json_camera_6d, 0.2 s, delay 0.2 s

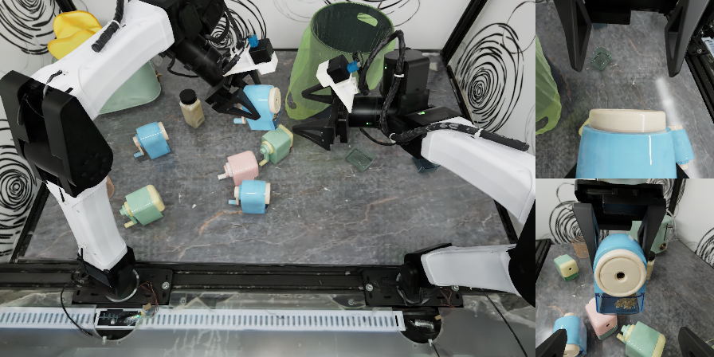R 72 -130 615, -93 -8 35, 26 -84 49, 92. L -22 -148 625, 71 49 50, -21 83 -51, 57. Camera 703, 0 -49 -87
{"right": {"position": [0.072, -0.130, 0.615], "rotation": [-0.251, -0.543, -0.801, 0.256, -0.835, 0.486], "gripper": 0.092}, "left": {"position": [-0.022, -0.148, 0.625], "rotation": [0.668, -0.256, -0.698, -0.212, 0.834, -0.509], "gripper": 0.057}}

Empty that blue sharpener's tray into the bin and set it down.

{"right": {"position": [0.058, -0.129, 0.623], "rotation": [-0.244, -0.544, -0.803, 0.238, -0.836, 0.494], "gripper": 0.087}, "left": {"position": [-0.022, -0.148, 0.624], "rotation": [0.667, -0.253, -0.700, -0.214, 0.836, -0.506], "gripper": 0.040}}
